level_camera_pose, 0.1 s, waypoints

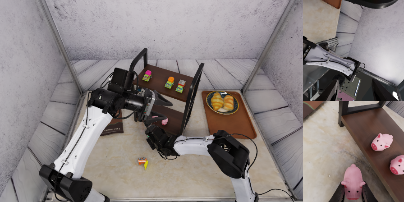R 12 838 511, -23 65 72, 83 -25 49, 23. L 50 483 392, 95 33 -3, 32 -89 32, 50. Camera 893, 0 74 67, 100 0 0
R503710378477565572583475549023 L513621348595533497532411532050

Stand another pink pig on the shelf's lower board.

R511701379497562578596480520018 L513620348595532498531410532050
